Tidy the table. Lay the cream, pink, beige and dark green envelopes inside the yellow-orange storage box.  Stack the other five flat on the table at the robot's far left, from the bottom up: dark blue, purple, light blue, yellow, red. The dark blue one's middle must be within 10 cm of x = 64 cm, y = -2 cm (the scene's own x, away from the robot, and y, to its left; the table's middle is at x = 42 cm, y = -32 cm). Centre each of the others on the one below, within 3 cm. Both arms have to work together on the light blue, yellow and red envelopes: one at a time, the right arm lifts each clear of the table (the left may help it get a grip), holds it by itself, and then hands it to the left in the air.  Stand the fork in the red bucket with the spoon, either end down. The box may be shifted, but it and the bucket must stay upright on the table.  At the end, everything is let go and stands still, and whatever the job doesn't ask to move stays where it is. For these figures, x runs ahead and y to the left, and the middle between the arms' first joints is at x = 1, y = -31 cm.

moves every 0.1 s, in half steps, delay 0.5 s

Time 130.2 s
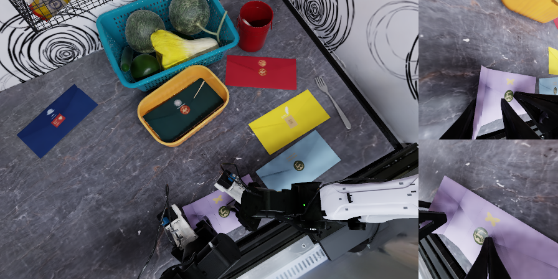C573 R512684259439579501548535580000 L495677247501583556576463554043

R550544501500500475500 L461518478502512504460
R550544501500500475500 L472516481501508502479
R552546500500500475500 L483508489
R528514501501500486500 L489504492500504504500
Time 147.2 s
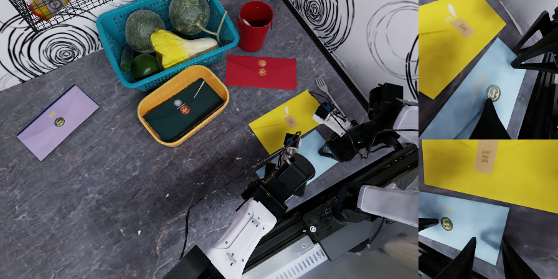C573 R580683299464593505573524564041 L558684283551573546586462465000

R462464484487544532500 L464582470479498520500
R465466480486538533500 L464582470479498520500
R464470474485520528500 L464582470479498520500
R464472470487504523500 L464582467479500520500
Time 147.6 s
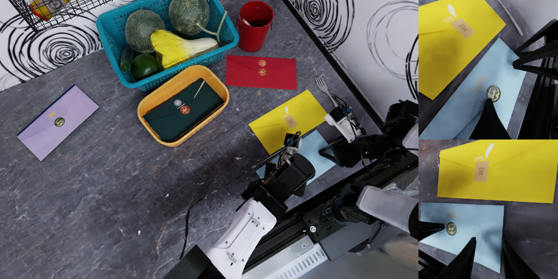C573 R581682299453586520578529556042 L558684283551572546585462465000

R471472475487486518500 L463582468479500520500
R482468483490474515500 L463582468479500520500
R496466500497470511500 L464582467479500520500
R506468511502472508500 L465582464479500520500
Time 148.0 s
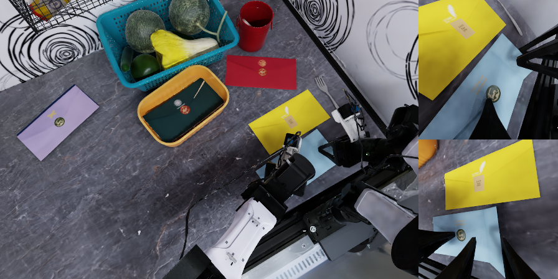C573 R579678299453583530585535539042 L558684283552572546585462465000

R517482518506482506460 L466582466479500520500
R530492527506488503460 L463582465479500520500
R523492522506494503481 L463582468477500521500
R515488519507496501500 L462582463477500521500
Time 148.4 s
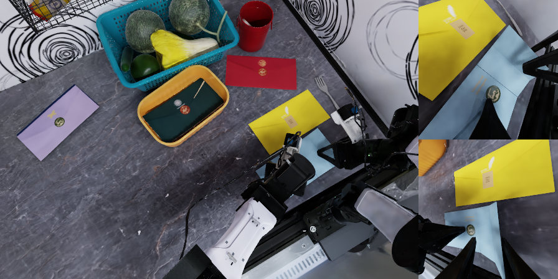C573 R577675296447582522581542540042 L558684283552572546585461465000

R511478517507496496500 L481528481488500511500
R510476515506498494500 L502476499497500499500
R510478515508498494499 L489454492
R510482515508498494499 L480430483
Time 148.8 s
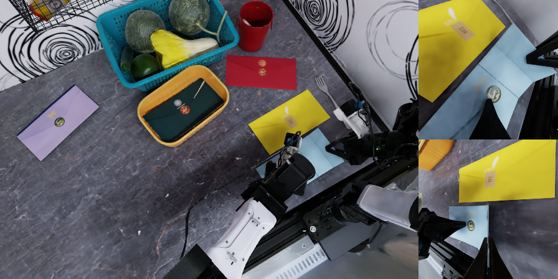C573 R579675297441579516576547546003 L559684284552571547585461465000

R510484515508498494499 L480434483
R507486514507498496499 L488434490
R506488511505500497499 L501440502503500494500
R506488511505500497499 L504448503503500494500
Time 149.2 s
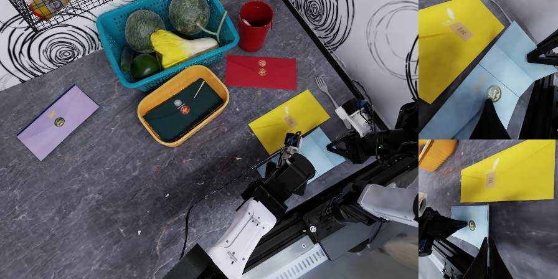C573 R579674297440579515574548546003 L559684284552571547585461464000

R505488509 L504450503503500494500
R503492505 L506448506505500493500
R498496501 L506450506505500493500
L506460506505500493500
